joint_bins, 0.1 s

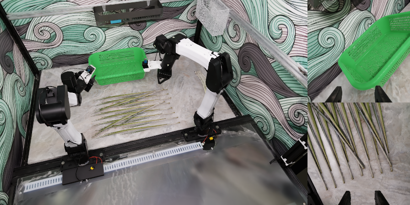R joints 26 85 81 -74 -11 -45, 252 -145 195, 11 26 -96, 95 -31 3, 32. L joints -3 84 31 42 26 38, 402 207 182, 86 -48 -17, -50 -69 -53, 43. Camera -509 94 929, 63 -17 -75, -26 -97 0

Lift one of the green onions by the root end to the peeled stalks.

130 130 123 132 130 122 89 136 130 129 128 136 129 116
